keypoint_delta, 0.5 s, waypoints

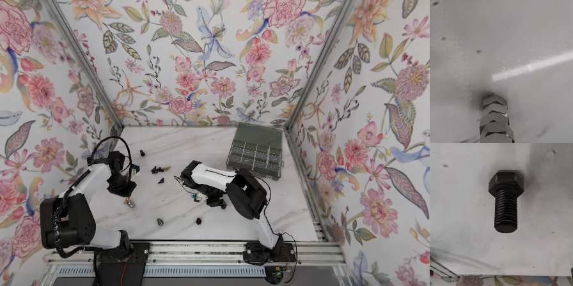R 46 805 337, 60 80 -2, 3 1 100, 56. L -402 811 359, 1 100 -2, 96 -2 -29, 3. Camera 899, 0 77 64, 100 0 0

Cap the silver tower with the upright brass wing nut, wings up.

R502498498500500496500500505 L500499494494500505502499502
